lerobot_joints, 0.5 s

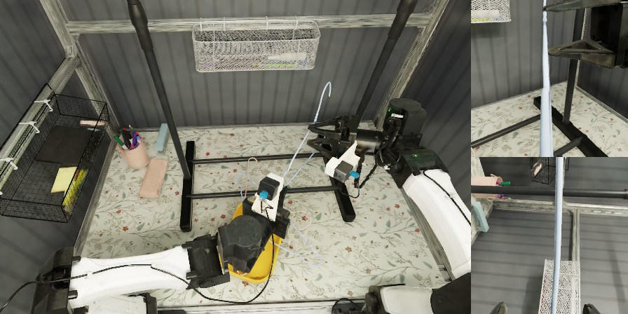R joints 2 74 73 -16 -66 -105, 321 -136 390, 33 94 -11, 6 9 99, 45. L joints -77 73 54 17 -43 -4, 203 -50 339, 83 -56 -3, -56 -83 4, 4. Camera -133 51 871, 64 0 -77, -3 -100 -3
{"right_j1.pos": 2.3, "right_j2.pos": 73.6, "right_j3.pos": 72.8, "right_j4.pos": -16.0, "right_j5.pos": -66.5, "right_j6.pos": -104.5, "right_grip.pos": 49, "left_j1.pos": -77.0, "left_j2.pos": 72.8, "left_j3.pos": 53.6, "left_j4.pos": 16.8, "left_j5.pos": -42.8, "left_j6.pos": -4.0, "left_grip.pos": 4}

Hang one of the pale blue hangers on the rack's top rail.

{"right_j1.pos": -8.4, "right_j2.pos": 69.8, "right_j3.pos": 75.7, "right_j4.pos": -16.1, "right_j5.pos": -77.1, "right_j6.pos": -85.9, "right_grip.pos": 51, "left_j1.pos": -79.7, "left_j2.pos": 82.9, "left_j3.pos": 62.4, "left_j4.pos": 34.4, "left_j5.pos": -56.1, "left_j6.pos": 12.3, "left_grip.pos": 0}
